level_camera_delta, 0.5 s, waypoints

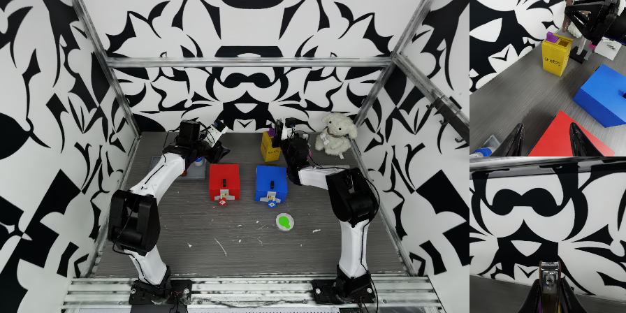R 196 666 711, -21 -9 97, 98 0 21, 17. L -38 670 588, 64 53 55, 65 0 -76, 46. Camera 892, 1 78 63, 100 -1 0

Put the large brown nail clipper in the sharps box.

R499524502498499499495 L500500500500500500500
